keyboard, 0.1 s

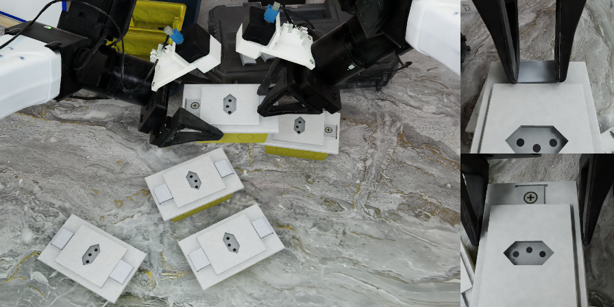R 52 554 435, -71 71 -3, 3 7 100, 26. L -18 572 436, 89 46 -1, -3 2 -100, 77. Camera 746, 1 84 54, 100 -1 0

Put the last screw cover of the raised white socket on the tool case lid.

R> x26 L> f1 w1 x41
